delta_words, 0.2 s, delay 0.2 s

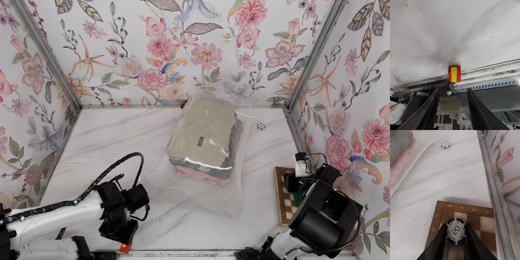R 384 831 436, -6 71 70, 100 6 3, 38. L -248 809 197, -7 98 -20, 96 1 -28, 51. Camera 876, -1 77 64, 100 1 0

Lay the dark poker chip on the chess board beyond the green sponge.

R right 13 up 8 away 3 tipaway 5 cw 3 tipright 3 close 11 L right 0 close 1
